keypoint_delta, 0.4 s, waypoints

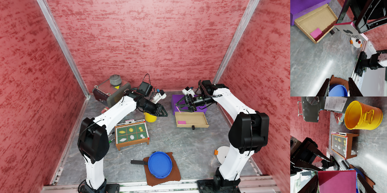R 191 564 470, -89 46 2, 46 87 17, 55. L 99 575 423, 79 62 -4, 46 -62 -63, 27. Camera 803, -1 71 70, 100 2 0

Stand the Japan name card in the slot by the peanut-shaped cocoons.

R470516489517549517524515450 L515484465449564502477510544
